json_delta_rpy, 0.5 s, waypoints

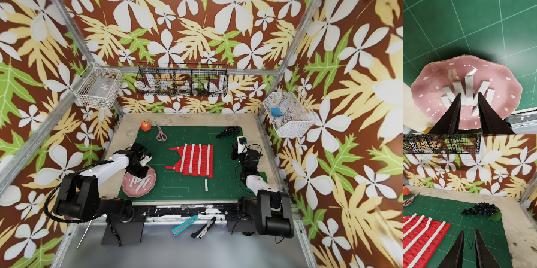R 344 -283 156, 95 24 -21, 24 -97 0, 20. L 204 267 39, 1 0 -100, -36 -93 -1, 26. Camera -119 -60 880, 60 -3 -80, -2 -100 2

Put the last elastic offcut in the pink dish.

{"right": {"position": {"x": 0.0, "y": 0.1, "z": -0.1}, "rotation": {"roll": 0.0, "pitch": 0.1, "yaw": 0.0}, "grip": 0.20}, "left": {"position": {"x": -2.2, "y": -24.2, "z": 30.0}, "rotation": {"roll": 0.0, "pitch": 0.0, "yaw": 2.0}}}
